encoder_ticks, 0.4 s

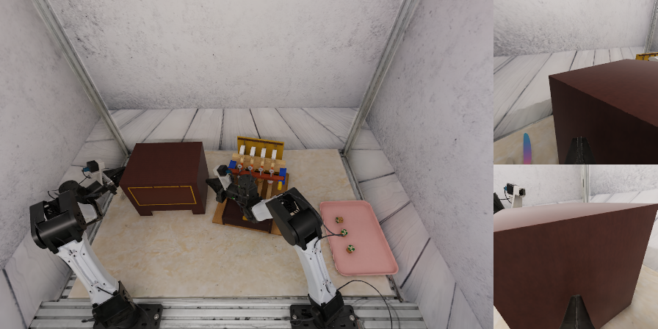R joints 34 126 68 57 -31 3, 433 85 153, 44 90 -3, 89 -44 -7, 0. L joints 33 123 62 74 71 -11, 468 423 186, 78 -62 7, -62 -78 -1, 0. Camera -129 -73 881, 67 1 -74, 0 -100 -1
2434,3482,2824,2699,1701,2085,0,2429,3451,2748,2893,2859,1919,0

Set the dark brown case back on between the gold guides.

2420,3513,2917,2700,1707,2077,0,2429,3452,2748,2892,2859,1919,0
